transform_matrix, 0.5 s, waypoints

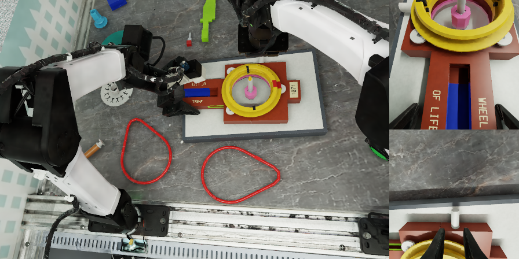R 402 -7 88, 23 2 -97, 1 -100 -2, 24. L 315 158 44, 3 -69 -72, -100 -3 -1, 90. Camera -1 3 712, 31 21 -93, 7 -98 -20
right matrix: 0.973 0.008 0.231 0.402 0.003 -1.000 0.023 -0.007 0.232 -0.021 -0.973 0.088; gripper: 0.024
left matrix: 0.012 -1.000 0.027 0.315 -0.720 -0.027 -0.693 0.158 0.693 -0.011 -0.721 0.044; gripper: 0.090

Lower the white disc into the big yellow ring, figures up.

right matrix: 0.973 0.009 0.230 0.402 0.004 -1.000 0.023 -0.007 0.230 -0.022 -0.973 0.088
left matrix: 0.011 -1.000 0.019 0.313 -0.705 -0.021 -0.709 0.155 0.709 -0.006 -0.705 0.048; gripper: 0.091
